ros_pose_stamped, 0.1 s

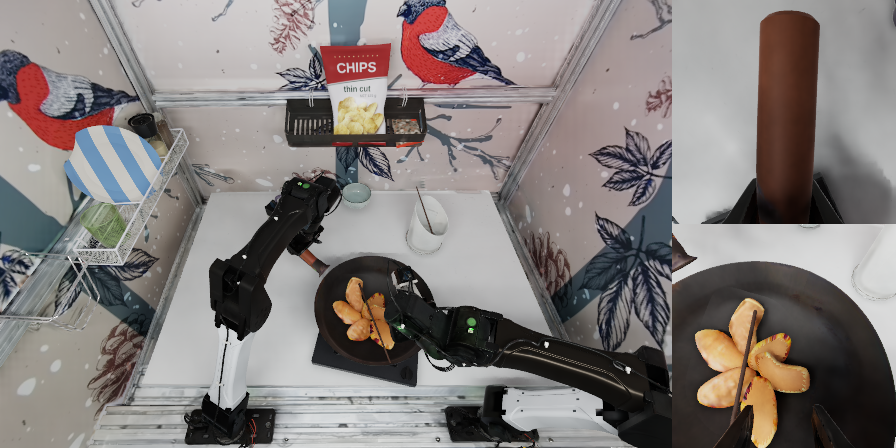R 202 -91 193, 67 19 -72, 27 -96 0, 40. L 392 162 183, 20 29 -94, 80 -60 -2, 31. Camera -119 51 884, 64 0 -77, -1 -100 -1
right_pose: {position: {x: 0.2017, y: -0.0907, z: 0.1930}, orientation: {x: -0.918, y: -0.129, z: -0.372, w: 0.051}}
right_gripper: {position: 0.0397}
left_pose: {position: {x: 0.3917, y: 0.1621, z: 0.1825}, orientation: {x: -0.882, y: -0.437, z: -0.156, w: 0.087}}
left_gripper: {position: 0.0312}

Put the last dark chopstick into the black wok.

right_pose: {position: {x: 0.2616, y: -0.1052, z: 0.2365}, orientation: {x: -0.887, y: -0.226, z: -0.389, w: 0.107}}
right_gripper: {position: 0.0395}
left_pose: {position: {x: 0.3915, y: 0.1622, z: 0.1823}, orientation: {x: -0.882, y: -0.437, z: -0.156, w: 0.087}}
left_gripper: {position: 0.0245}
